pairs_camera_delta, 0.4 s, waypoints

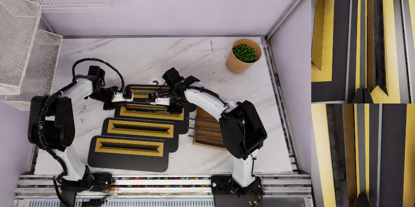R 62 18 889, -25 33 91, 8 -93 36, 0. L -147 3 893, 60 32 73, -7 93 -35, 0. Camera 863, 0 -34 -94

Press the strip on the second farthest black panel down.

R: position x=+2 y=+4 z=+6 rotation rx=+0.0 ry=-0.1 rz=+0.3 | L: position x=+2 y=+4 z=+4 rotation rx=-0.2 ry=+0.3 rz=+1.1
